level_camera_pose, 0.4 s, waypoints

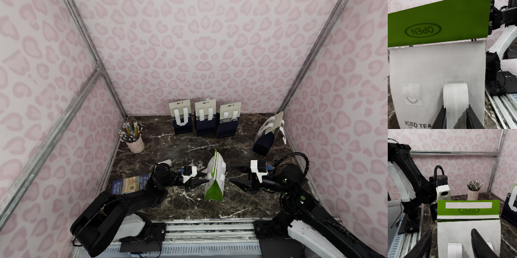R 139 573 253, -97 -2 23, 23 -2 97, 46. L 46 670 275, 100 -1 3, 3 8 -100, 23. Camera 877, -1 77 63, 100 1 0
R535643313403498523523498597046 L512667319600499503503508400023

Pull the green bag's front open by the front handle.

R538662313402500520520500598046 L512668318600501502502507400000
